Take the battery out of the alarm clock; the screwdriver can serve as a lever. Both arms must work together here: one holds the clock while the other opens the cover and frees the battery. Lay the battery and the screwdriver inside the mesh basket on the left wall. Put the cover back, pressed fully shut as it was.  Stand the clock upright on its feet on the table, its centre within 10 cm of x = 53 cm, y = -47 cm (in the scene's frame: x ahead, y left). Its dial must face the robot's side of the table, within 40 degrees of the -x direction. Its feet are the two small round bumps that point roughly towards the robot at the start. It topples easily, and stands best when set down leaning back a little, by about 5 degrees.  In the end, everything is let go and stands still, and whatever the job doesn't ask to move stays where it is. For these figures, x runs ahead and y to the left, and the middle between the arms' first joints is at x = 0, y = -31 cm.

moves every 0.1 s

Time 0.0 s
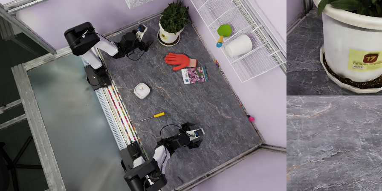C579 R585712243589538527533488406089 L510707394569531566570495429089

R488498508501496508500 L499496486500507505487
R477495517501491515500 L498491472500513511487
R460488530503484526500 L496484456501521516476
R450484540505479533500 L496483445501527521483
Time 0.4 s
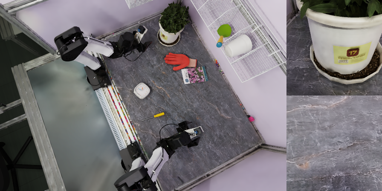C579 R579708248581548535543494410089 L509702386574535558562500421065

R438492543504477542500 L495490438500531527485
R427506540501475548500 L494494433500534532493
R420515537499474552500 L488498424500537536500
R418514535500474552500 L482501418501540539500
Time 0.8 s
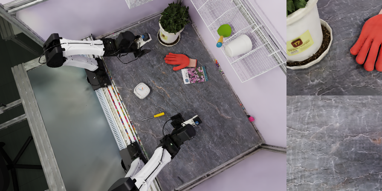C579 R563704262546571553562518423089 L511694365579552532530513405055

R418513536500474552500 L475504415501541540500
R417511537501474551500 L469506417501540539500
R417508538502474550491 L467509426501536536486
R419505538504474549491 L466511434502532534486
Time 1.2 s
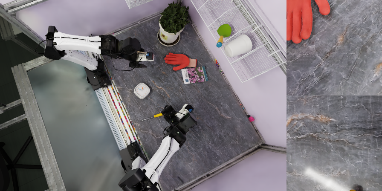C579 R545708273501582558564544437085 L507692341567574505488517402048

R425501535504476545482 L467509440502529531476
R431498532505478542486 L470504442502528528482
R444492525505482534487 L472500445501527525476
R455490520506486528493 L473499448501526524485
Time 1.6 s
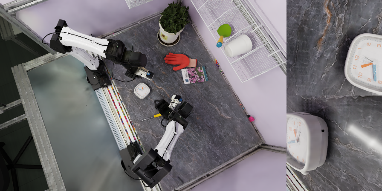C579 R525712284454571553551570451063 L500694319539591489451510414014

R470488511505491518500 L476498458501522520483
R481488506504494512500 L479497466500518517491
R488488503503496507500 L484497481500511511500
R491490503503497505500 L489496491499506507500
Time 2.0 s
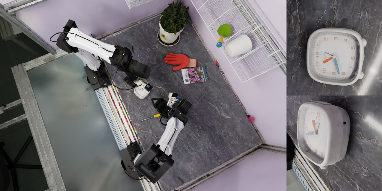C579 R521711286445565553547576455061 L496695309522596485436503423000

R492492502502497504500 L492495497499503504500
R492493501502497504500 L495494498499502503500
R494494501501498503500 L497494497
R496497501 L498495497
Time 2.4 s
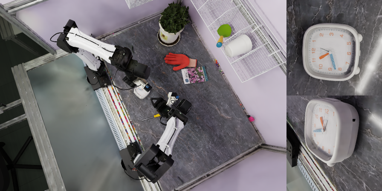C579 R519709286443563553545578457061 L495694309520597484435501424000

R498499500 L498496498
L498498499
hold
hold
